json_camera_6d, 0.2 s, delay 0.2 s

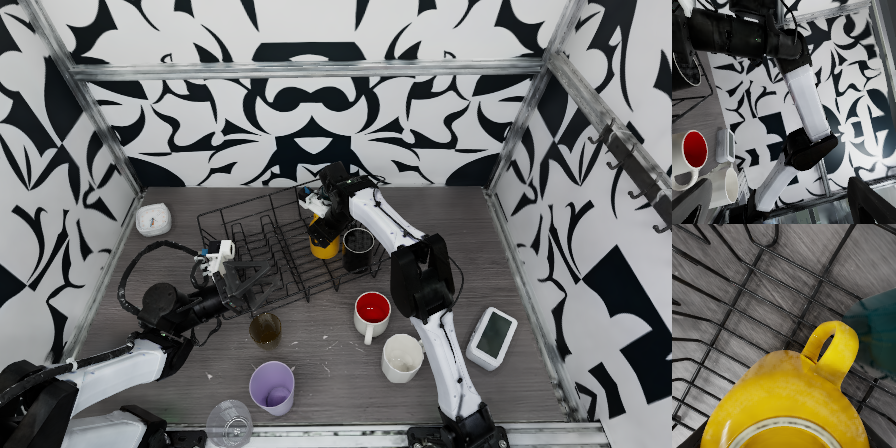R -30 24 1001, -32 39 86, 61 -61 51, 81. L -132 100 728, 90 -41 15, -4 -42 -91, 95. Camera 889, 0 -63 -78
{"right": {"position": [-0.030, 0.024, 1.001], "rotation": [-0.726, -0.687, 0.040, 0.607, -0.612, 0.507], "gripper": 0.081}, "left": {"position": [-0.132, 0.100, 0.728], "rotation": [-0.436, -0.811, 0.390, -0.037, -0.417, -0.908], "gripper": 0.095}}

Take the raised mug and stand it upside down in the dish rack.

{"right": {"position": [-0.029, 0.023, 1.000], "rotation": [-0.725, -0.687, 0.035, 0.608, -0.615, 0.502], "gripper": 0.040}, "left": {"position": [-0.132, 0.100, 0.728], "rotation": [-0.434, -0.812, 0.390, -0.036, -0.417, -0.908], "gripper": 0.096}}
